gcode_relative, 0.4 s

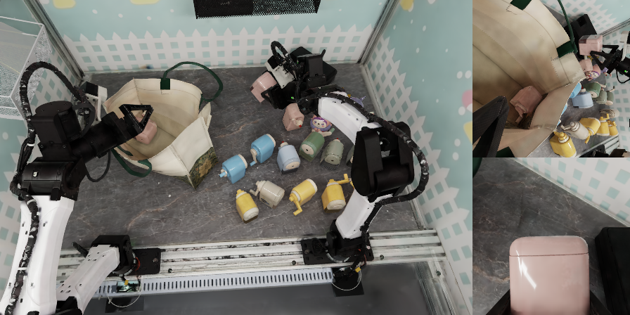R 471 -149 172, 64 50 -59, 64 -77 3, 54. L 270 208 319, 76 -52 -38, -15 -71 69, 95. Camera -158 1 873, 49 -3 -87, -6 -100 0

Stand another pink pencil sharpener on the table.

T1 G91 G1 X42.7 Y-21.8 Z-42.1 A-9.3 B12.9 C-4.1 S13.2
T2 G91 G1 X-15.1 Y61.2 Z-2.0 A12.5 B-1.6 C-1.1 S94.6
